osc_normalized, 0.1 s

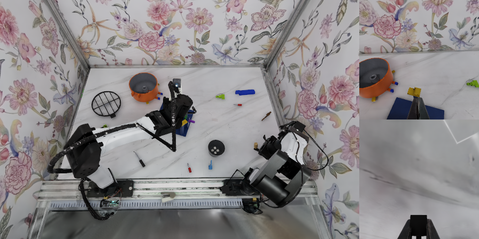R 153 -391 49, 19 13 -97, -75 66 -6, 16. L 349 6 248, 95 -6 -30, -7 -100 -2, 0. Camera -159 4 903, 50 -1 -87, -1 -100 0

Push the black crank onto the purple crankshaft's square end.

[0.063, 0.026, 0.002, -0.025, -0.069, 0.181, 1.00, 0.104, 0.018, -0.044, 0.104, 0.151, -0.062, 1.00]
